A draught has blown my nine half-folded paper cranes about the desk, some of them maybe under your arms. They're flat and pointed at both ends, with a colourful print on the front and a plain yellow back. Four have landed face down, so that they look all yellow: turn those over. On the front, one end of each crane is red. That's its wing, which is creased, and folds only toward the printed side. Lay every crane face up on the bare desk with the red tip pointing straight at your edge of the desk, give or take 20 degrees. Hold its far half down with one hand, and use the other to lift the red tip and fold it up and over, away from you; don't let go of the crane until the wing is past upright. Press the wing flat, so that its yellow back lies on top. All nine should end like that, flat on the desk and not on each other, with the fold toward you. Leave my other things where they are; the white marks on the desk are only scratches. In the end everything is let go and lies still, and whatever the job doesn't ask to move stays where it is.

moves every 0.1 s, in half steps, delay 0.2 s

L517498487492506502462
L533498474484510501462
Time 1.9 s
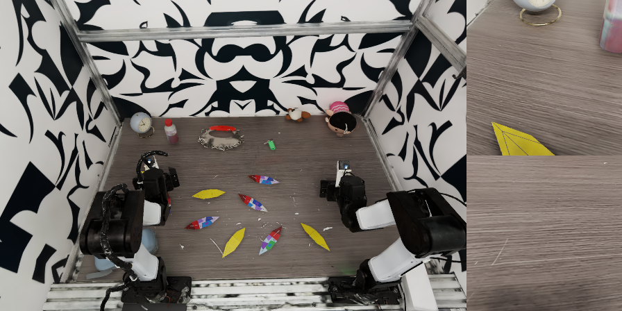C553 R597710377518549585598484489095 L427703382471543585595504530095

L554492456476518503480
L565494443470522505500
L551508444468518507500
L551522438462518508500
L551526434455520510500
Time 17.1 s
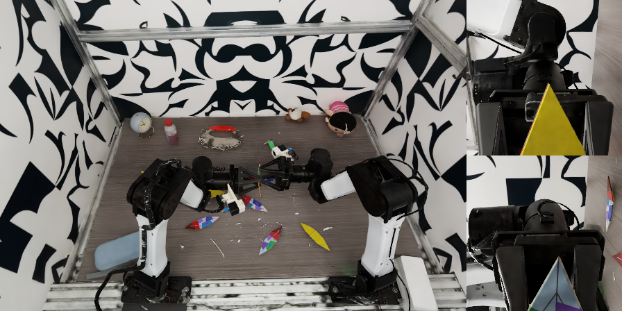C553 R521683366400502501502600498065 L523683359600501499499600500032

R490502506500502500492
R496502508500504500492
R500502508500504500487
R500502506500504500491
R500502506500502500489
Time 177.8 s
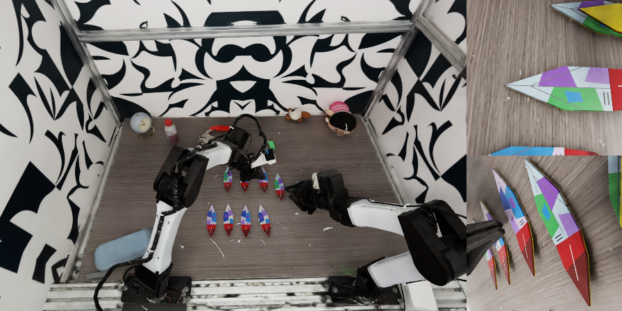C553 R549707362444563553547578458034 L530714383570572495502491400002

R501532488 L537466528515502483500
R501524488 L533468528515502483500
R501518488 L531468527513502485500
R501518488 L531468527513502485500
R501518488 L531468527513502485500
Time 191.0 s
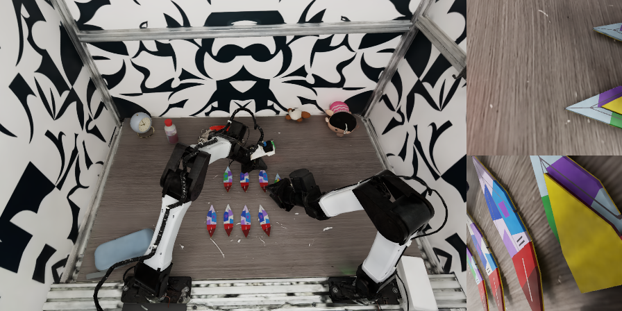C553 R533717370445565553546576455034 L533714395577564496497498400002

R498498504 L488522507502494506500
R494500504 L488530503500494506500
R490504504 L488536501498496506500
R486504503 L488534497498498504500
R482502507 L488530495
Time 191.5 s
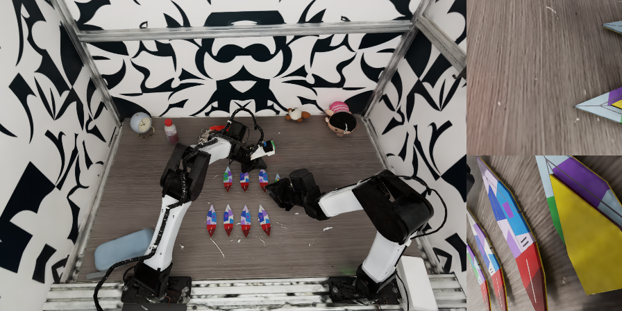C553 R533717370445564553546577455034 L532716396576565499499499400002

R480502509 L488520495
R480502509 L490512496
R479502511 L488512493
R481504511 L486512491
R481504515 L486512491496498504500
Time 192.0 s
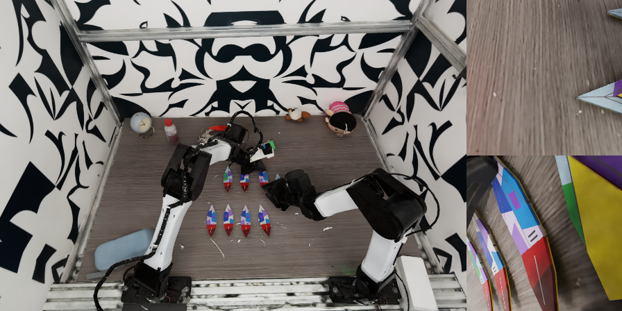C553 R529717371444563554545578457034 L532718396576564499499500400002

R483504515 L486512491496498506500
R489494516 L486512491496498506500
R495486516 L486512491496498506500
R499480514 L486512491496498506500
R499480512 L486512491496498506500
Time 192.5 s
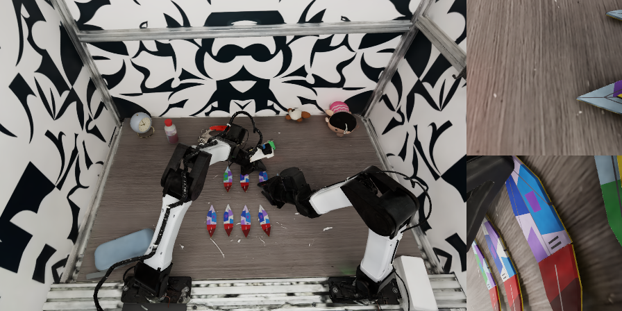C553 R526717373444562554545578457034 L532718396577564499499500400002

R501476512 L488512491494498506500
R503472514 L488512491494498506500
R503466518 L490512494496498506500
R503462518 L492510496496498506500
R503462518 L492510496496498506500
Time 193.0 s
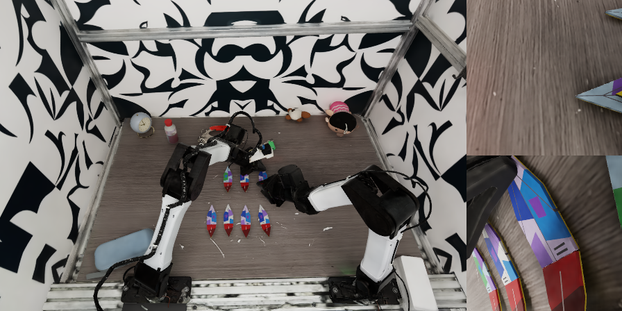C553 R525717374445565553546576455034 L532718396577564500499501400002

R503466514 L494510496496498504500
R501470512 L494510496
R502472510 L494510496
R501470512 L494510496
R501470512 L496510498
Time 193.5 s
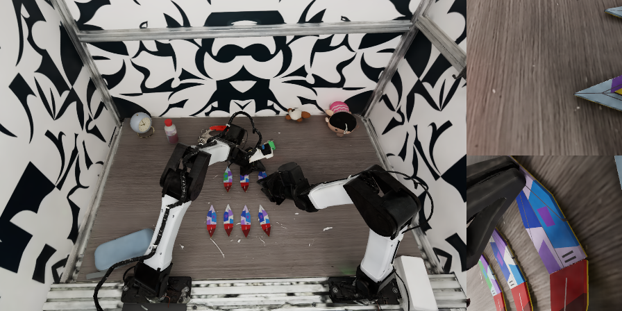C553 R526716375445565553546576454034 L531718395577564500499500400002

R502474510 L496510498
R500482506 L496510498
R500496500 L496510498
R500502496 L496510498
L496510498
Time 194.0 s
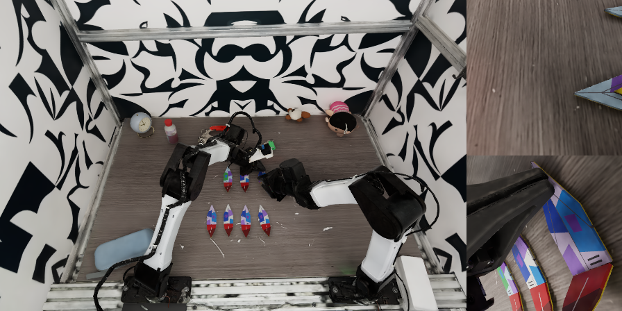C553 R526712377445564554546577456034 L531718395577564500499500400002

L496510498
L496510498
L496510498
R502498508 L496510498
R501494518 L496510498
R501492528 L496510498
R498496536 L496510498
R500512536 L496510498
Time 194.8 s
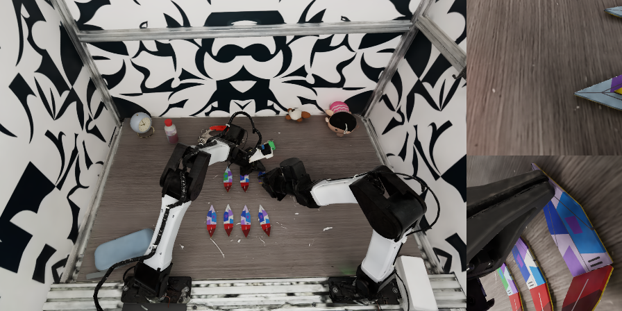C553 R526710379445563554545577456034 L531718395577564500499500400002

R502530534494498496500 L496510498
R507554526492498496500 L496510498
R507562522492498496500 L496510498
R508570508492498496500 L496510498
R506570500 L496510498
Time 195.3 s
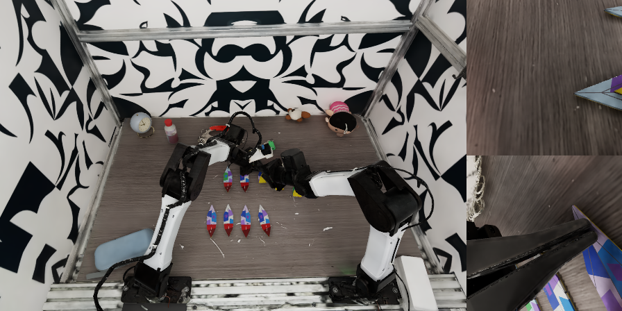C553 R526710386444562555545578457034 L531718395577564500499500400002

R504564496 L496510498
R506564490 L496510498
R511568484 L496510496
R513568479494500496500 L496510496
R515572477490502494500 L508482502
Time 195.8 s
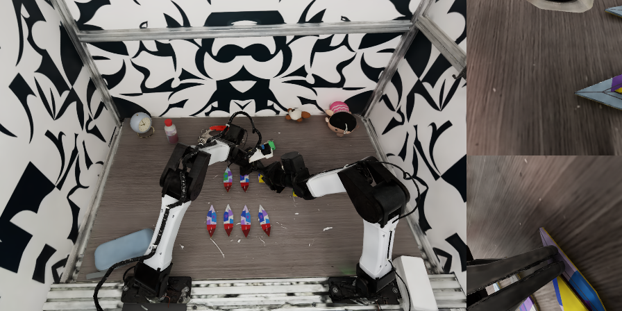C553 R527716388443560556544580459034 L531718396577564500500500400002

R517574475488502491500 L520456507
R519576473486502491500 L524442511
R519572473484502489500 L524416511
R519568473482502489500 L523388517506504492500
R519566473483502487500 L525388517509504488500
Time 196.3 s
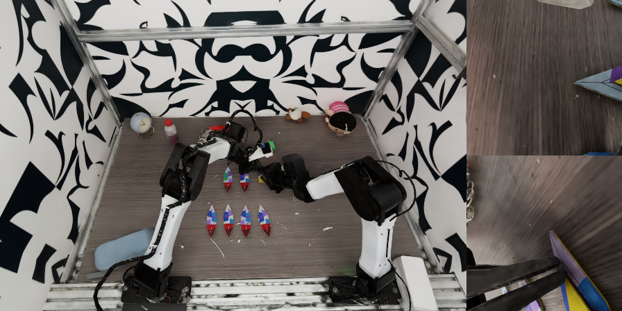C553 R526716388441557557542582462034 L529717395572569498502495400002

R513538481483502487500 L503388516513506485500
R508510490483502487500 L479392513515506483500
R506508490482502489500 L479396515517506481500
R509486488484502489500 L463408516519508481500
R511464488490502494500 L457422510519510479500
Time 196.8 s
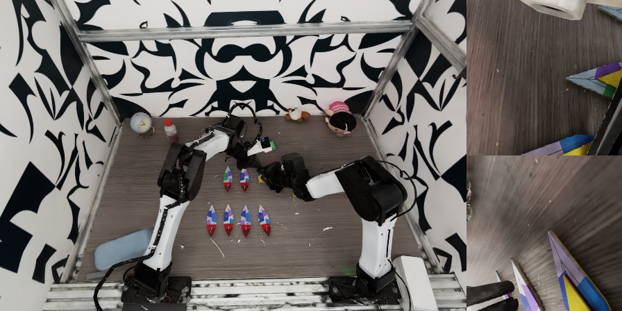C553 R526715388442560555544580459034 L524710396569572496505490401002

R510444490494502496500 L450434502517512479500
R508452496 L470434505517512479500
R497468486 L472434509519512477500
R487486471496502496500 L470434509521514475500
R478490459494502496500 L456440504521514475500
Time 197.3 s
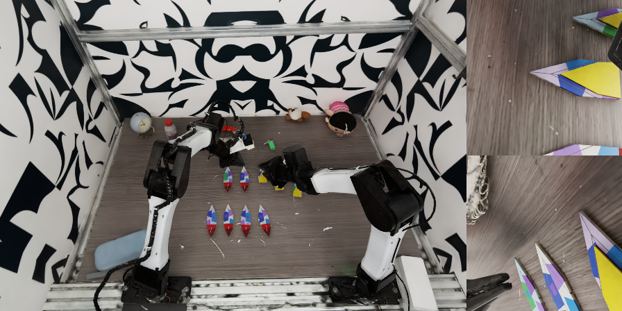C553 R527705387443562554545579458034 L508709396568574497507490401002

R480492463496502498500 L469438511521512475500
R472502449494502498500 L483448513521510477500
R471520439494504496500 L499456514521512477500
R465528430492504496500 L505462512521512477500
R473524445494504496500 L513458515521512477500
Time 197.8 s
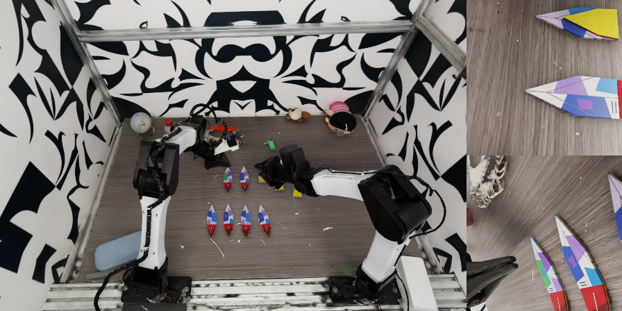C553 R522702380442562553546579459034 L496711395568573497506489401002

R484524465498508498500 L525460519521510477500
R493528478500510500500 L537460522519508477500
R493532482500508500500 L547462520519508477500
R489530483500506502500 L549462522519508477500
R488524489502506502500 L547462522517506477500
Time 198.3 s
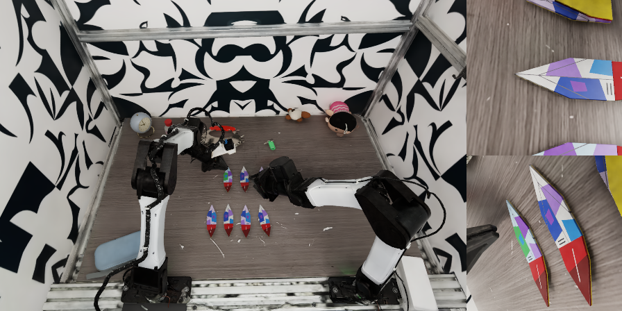C553 R517705372443565551548576457034 L494713394568573496504491401002

R494532492 L549462522517506477500
R500540494 L549464520515506477500
R502546496498506498500 L549464520515506479500
R502550496496504498500 L547464520513506479500
R502546496 L547466520513506479500
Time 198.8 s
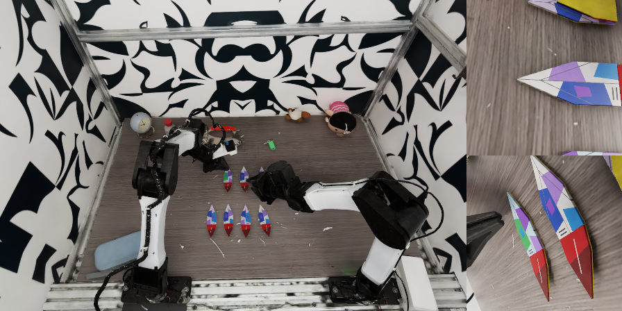C553 R515706370442563552547578458034 L496714394569572498504493400002

R502540494 L543466518513506479500
R502534494 L541466520513506479500
R502530494 L539468518511506478500
R502530494 L539466518511506478500
R502530494 L539466518511506478500
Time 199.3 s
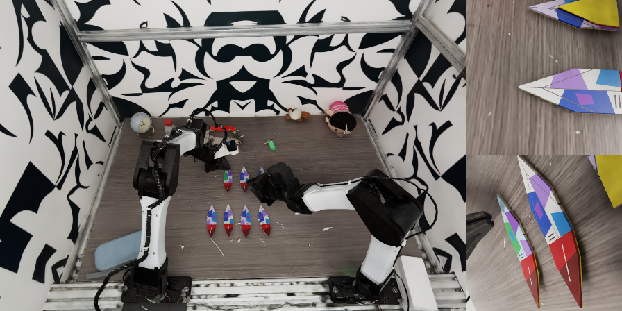C553 R515709370442563552547578458034 L497714394569572498504494400002

R502532494 L539466518511506478500
R502528492 L535468516511506480500
R502516494 L527472515509504484500
L515478513507502488500
R498496504 L508484510504502492500
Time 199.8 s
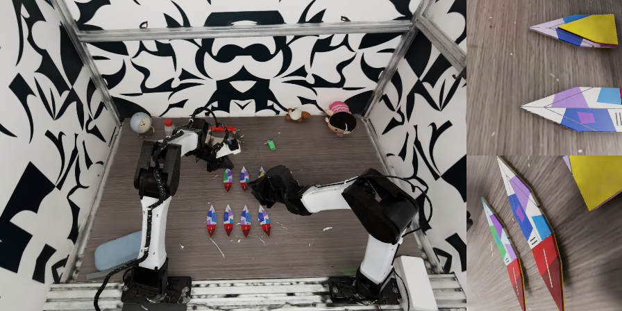C553 R516712370443564551547576456034 L500712395573569499502496400002

L504492504
L500498502
L496504500
L496506498
L496506498
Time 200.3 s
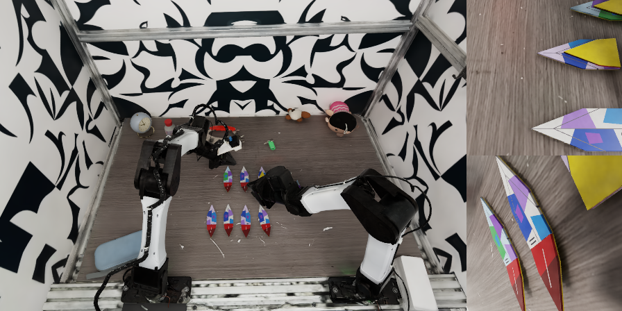C553 R516712370444564552546577456034 L502709397576565500501499400002

L498504498
L498504498
L498504498
hold
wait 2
R496504502500502500500 L520504503
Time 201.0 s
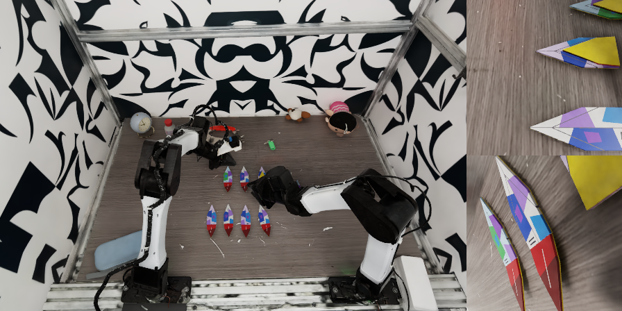C553 R516712370444564552546577456034 L502709396576565499501498400002

R492508506500504500500 L542508508
R490512506 L554516508
R490510510 L558520509
R491504512 L536532510
R489502514504502504500 L515538515504494502500
R489496512506502504500 L501530516504494504500
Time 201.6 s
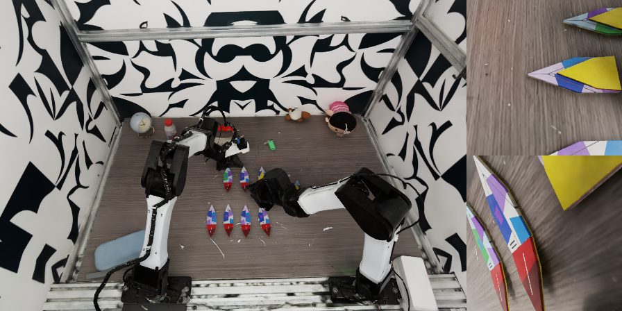C553 R515717369445566551548575454034 L511713395576565496497497400002

R492492510504502504500 L495522512504494504500
R496494506 L494516508502494504500
R496494506 L494512506502494504500
R496494506 L494514504500494504500
R498494506 L494514502500496504500
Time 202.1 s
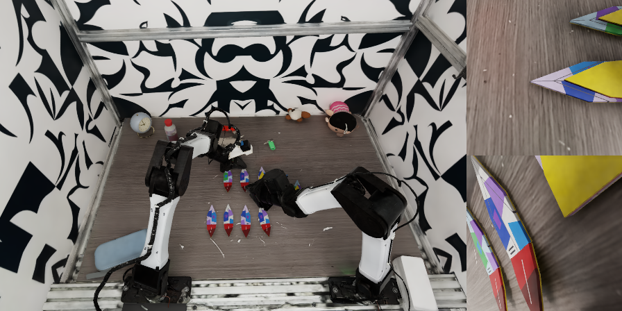C553 R514717370445565552547576455034 L513715397577564497498499400002

R494498506 L492524500498496504500
R490500504 L494528500
R484504503 L494530498
R482504501 L492526496
R482506503 L492516496
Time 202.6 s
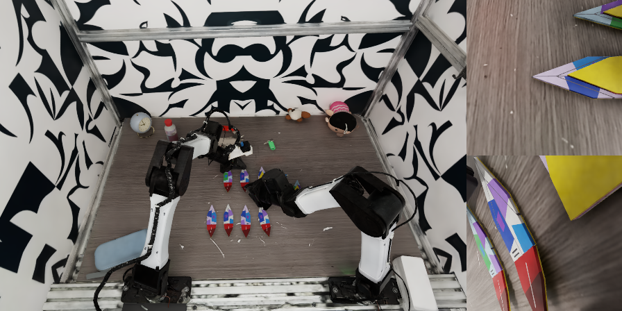C553 R513717371445564553546577455034 L512717397576565498499498400002

R482506503 L492512496
R484506505 L492512496
R484508507 L492512494
R486508509 L492512494500498506500
R488508509 L492512494500496506500
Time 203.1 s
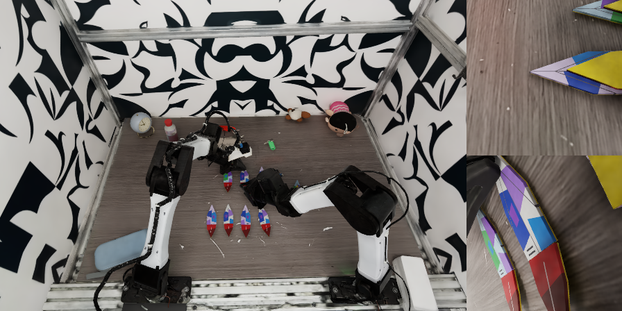C553 R508717372444563554545578456034 L512718397577564498499498400002

R494498508 L492512496500496506500
R500488506 L490512496500496508500
R504484506 L490512496498496508500
R506482504 L490512496498498508500
R508478506 L490512496500498508500
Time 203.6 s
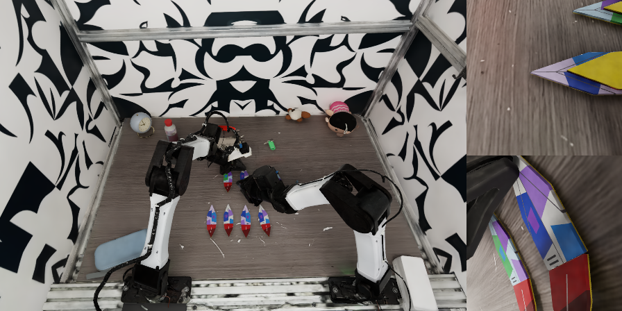C553 R506716375444563554545578456034 L512718397578563498499499400002

R508474508 L490512496500498508500
R508470510 L492512494498498508500
R507464514 L492512494498498508500
R507464512 L492512494498498508500
R508466510 L490512496498496508500
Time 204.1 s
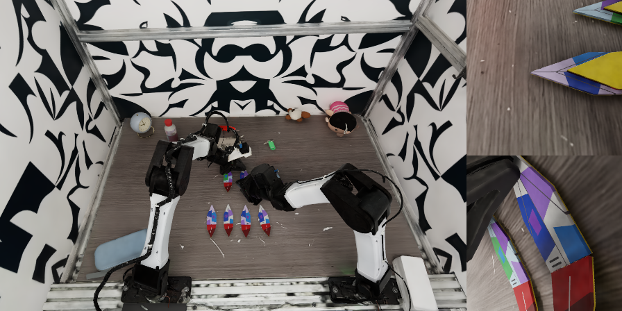C553 R506716375445565553546576454034 L512718397578563498499499400002

R506470504 L490512496498496508500
R506470502 L490512496498498508500
R506470502 L490512496498498508500
R506470502 L490512496498498508500
R504474502 L492510494498498508500
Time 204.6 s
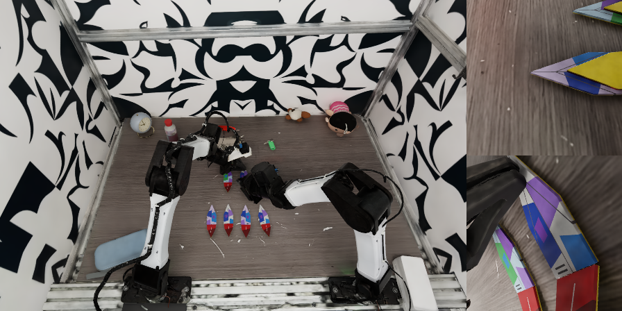C553 R506716376446565553546576454034 L512718397578563498499499400002

R502486502 L492512494498498508500
L492512496498498508500
L490512496498496508500
L490512496498496508500
L490512496498498508500
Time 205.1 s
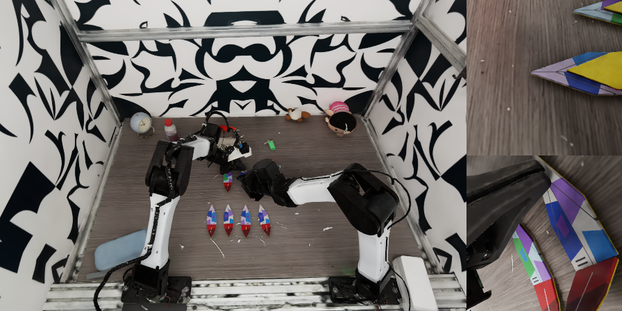C553 R507712377444564553546577455034 L512718397578563498499499400002

L492510496498498508500
L492510496498498508500
R502498508 L492510496498498508500
R501496518 L490512496498496508500
R501496528 L490510496498496508500
R500502534 L490510496498498508500
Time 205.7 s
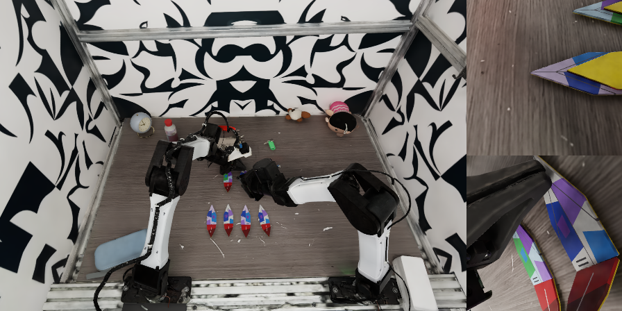C553 R507711377444564553546577455034 L512718397578563499499499400002

R502518534 L490512496498498508500
R505538532496498496500 L492510496498498508500
R509560524494498494500 L492510496498498508500
R509568518494498494500 L492510496498498508500
R512574507494498494500 L492510496498498508500
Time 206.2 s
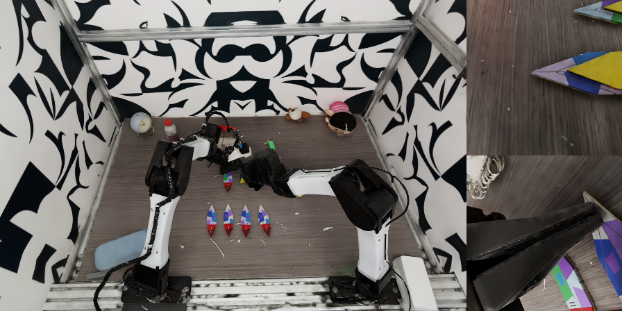C553 R507707385443561555544579457034 L512718397578563499499499400002

R510576498 L492510496498496508500
R508574492 L490510496498496508500
R511576484 L490512496498496508500
R513572481 L490512496498498508500
R517580477494500496500 L490512496498498508500
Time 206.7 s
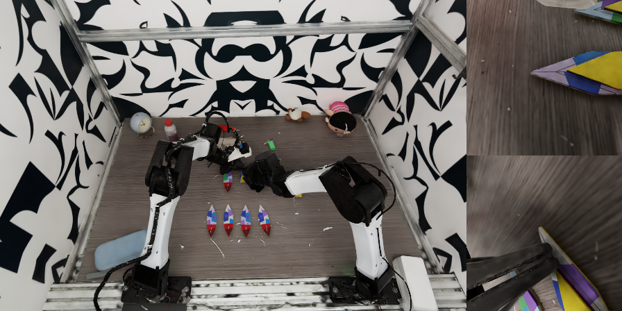C553 R508716388444562555545579457034 L512718397578563499499500400002

R519582475490500494500 L498482500498498508500
R521586471488500489500 L504452502496498508500
R521586469487500487500 L504450506498496506500
R521582471485500487500 L500422508
R521576471483500485500 L499394512
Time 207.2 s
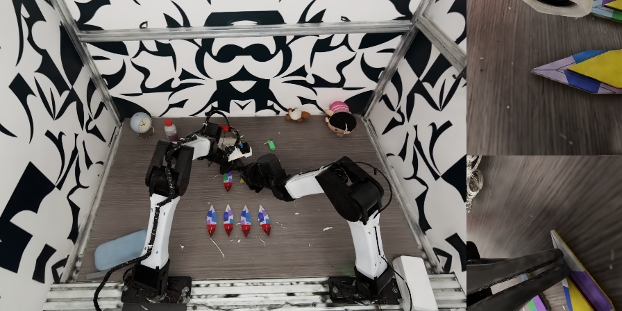C553 R507716389441556558541583461034 L511718396574567498500497400002

R521574471483500485500 L503386514506500494500
R515548479483500485500 L487386513510502492500
R509520486483500485500 L470400509510502490500
R507508488483500485500 L464420506508502490500
R509482484485500487500 L444432507510504490500
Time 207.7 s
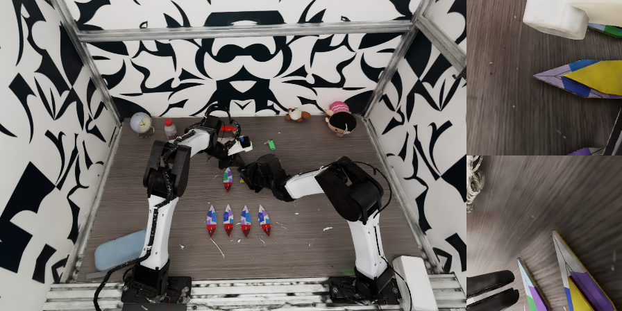C553 R507716389441557557541582461034 L510710396573569497502494400002

R513456483490500492500 L436438505511506488500
R511440484494500496500 L436438503513508489500
R497440476 L432436503515508487500
R486454463 L432436503515508485500
R482474453 L440436501515508485500
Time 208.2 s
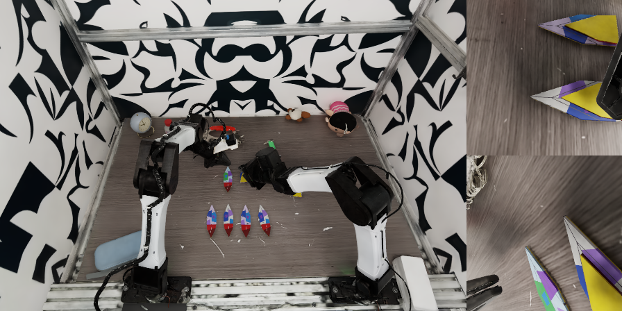C553 R508707388443562554545578457034 L494709397571571497504492400002

R471494435494502496500 L454448502515508483500
R467506424496504496500 L474458503515508483500
R472518423496506496500 L488466503515508483500
R487522443494506496500 L500468502513508483500
R496526464496508498500 L512474501509506482500
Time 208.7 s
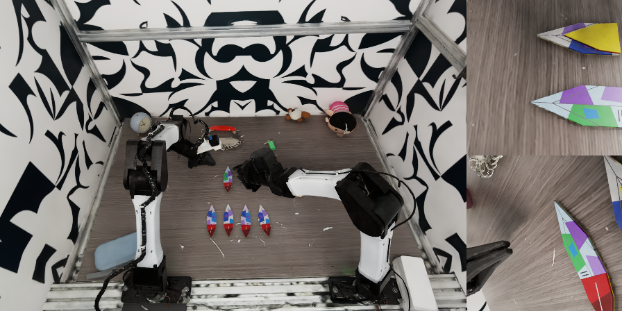C553 R501703377442563552547578458034 L481709397571571499503495400002

R499528476498510500500 L522480499507504484500
R501534476500508500500 L528484499505504484500
R495532476500506500500 L530482503507504484500
R493526480 L528478507507502484500
R497528488 L530480505505502484500
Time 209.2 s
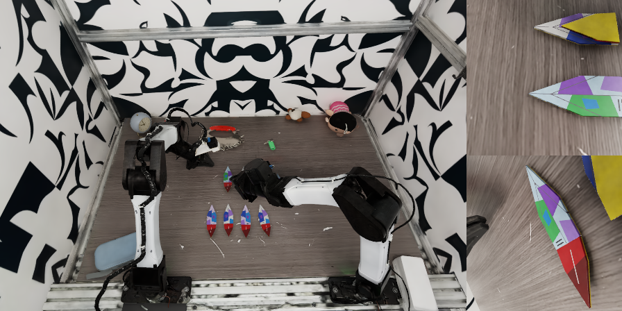C553 R500706372444565552548576456034 L481711396571571499502496400002

R500536492 L530482503503502484500
R504544492 L530482503503502484500
R504550492 L530484503503502484500
R504552490 L528486501501502484500
R504548490 L526484501501500484500
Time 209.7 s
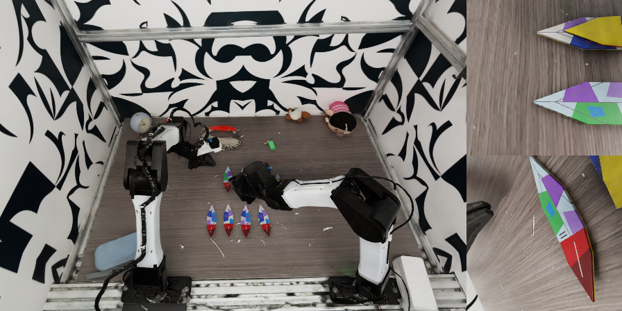C553 R499706371443563553546578457034 L483711397571571500501499400002

R504540490 L522484501501500484500
R504536490 L520482501501500484500
R504536490 L520478503501502484500
R504536490 L520478503501502484500
R507536488 L520478503501502484500
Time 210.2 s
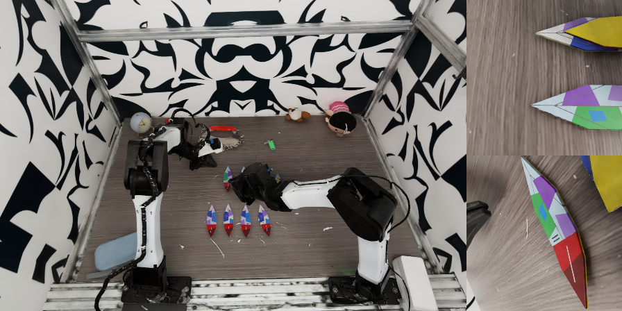C553 R499708371443563553546578457034 L483712397571571500501498400002

R506532490 L520478503503502486500
R502520494 L516482503503502488500
L512486505502500492500
R498496502 L506490504
L500494504
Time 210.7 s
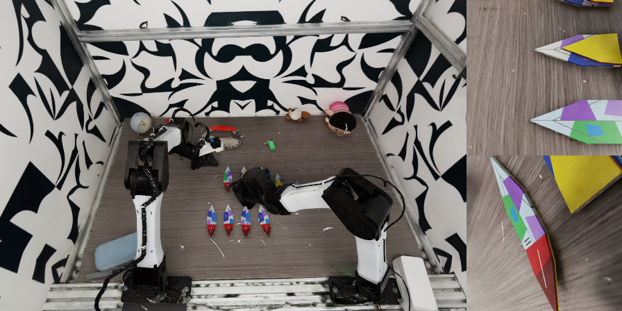C553 R500713370445565553547576455034 L486710397575566499500498400002

L498496502
hold
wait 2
R496504500 L520502503
R494510500 L542506504
R492514502 L554514503
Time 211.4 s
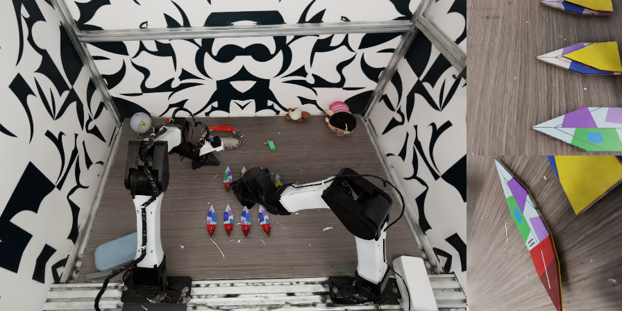C553 R500712370445564553546576455034 L486710397576565500501498400002

R494520504 L556522501
R492518508 L532538501
R490512510 L510552502
R492504508 L498550502
R492498508 L492546500496498504500
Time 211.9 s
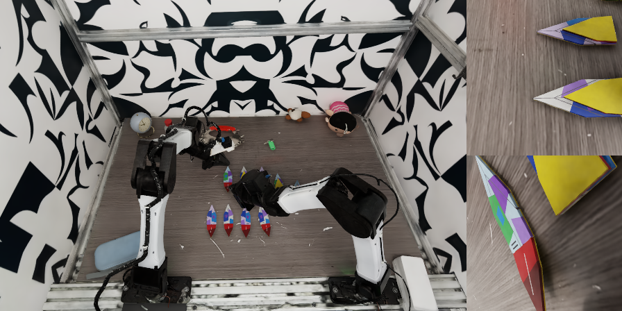C553 R499717369446566552548575454034 L497710397577564499499500400002

R492494508 L492536498496500504500
R492496508 L492528498
R494498508 L492526498
R494498508 L492524498
R490500506 L492528498
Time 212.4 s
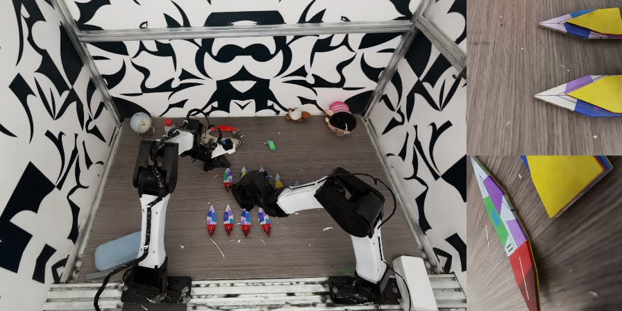C553 R499717370445565553547576455034 L497714397577564499499499400002

R488502505 L494532500
R484504503 L492528498
R482508503 L492526494
R482510503 L490518492
R482510503 L492512494
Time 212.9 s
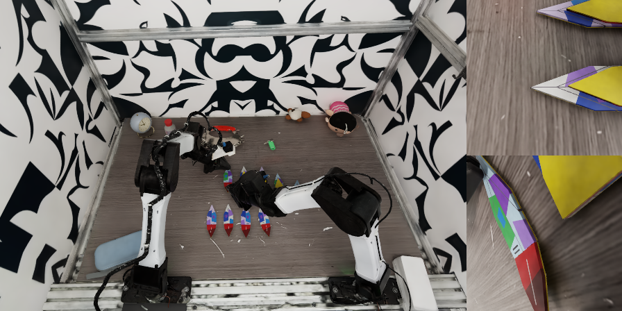C553 R496717371445564553546577456034 L497718397577564498499498400002

R484510505 L492510494
R486510505 L490510494
R488512507 L490510494
R490512510 L492510494500500506500
R494500510 L492510494500500506500
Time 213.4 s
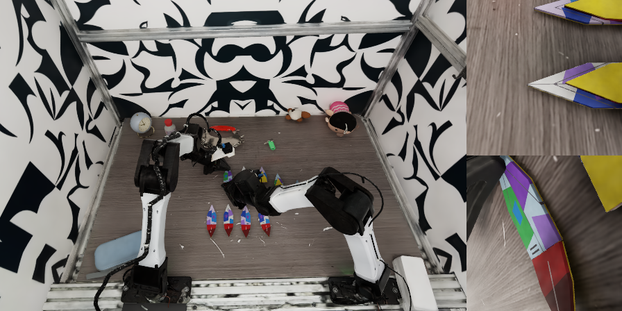C553 R492717373443562554545578457034 L497718397577563498499498400002

R500492508496500496500 L492510494500500506500
R506486506496500496500 L492510494500498506500
R506480508 L492510494500498508500
R506480506 L492510494498498508500
R506476508 L492510494498498508500
